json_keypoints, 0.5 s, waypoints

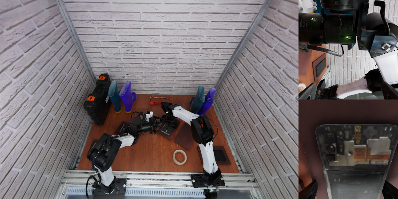R 394 -118 21, 2 1 -100, -55 -84 -2, 92. L 313 -41 208, 17 -99 -1, 3 -1 100, 93. Camera -78 74 936, 64 -4 -77, -6 -100 1
{"right": {"points": [391.8, -119.5, 141.2, 424.9, -71.0, 22.5, 363.4, -165.0, 20.0]}, "left": {"points": [292.7, 77.2, 209.7, 314.9, -41.5, 264.7, 311.8, -40.6, 151.6]}}

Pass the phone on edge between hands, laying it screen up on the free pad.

{"right": {"points": [390.4, -121.8, 140.6, 420.5, -75.2, 20.7, 360.7, -167.9, 20.4]}, "left": {"points": [292.7, 77.1, 209.6, 314.7, -41.5, 265.2, 311.9, -40.8, 151.4]}}
